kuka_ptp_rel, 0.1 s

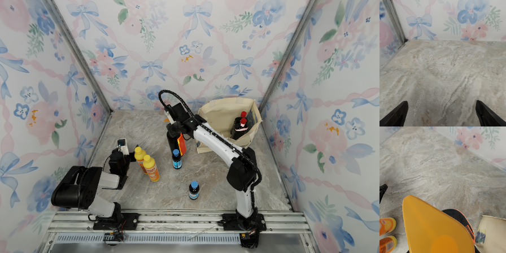R joints 43 112 110 -45 5 4, 399 45 236, 55 39 -74, 60 -80 2, 35. L joints -2 88 13 59 -8 -1, 362 311 93, 95 10 -29, 10 -100 -2, 92. Camera -126 -41 889, 63 0 -78, 0 -100 1

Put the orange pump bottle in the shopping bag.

R: PTP_REL {A1 -0.04, A2 -0.04, A3 0.01, A4 0.02, A5 -0.12, A6 -0.11}
R: GRIP(0.0)
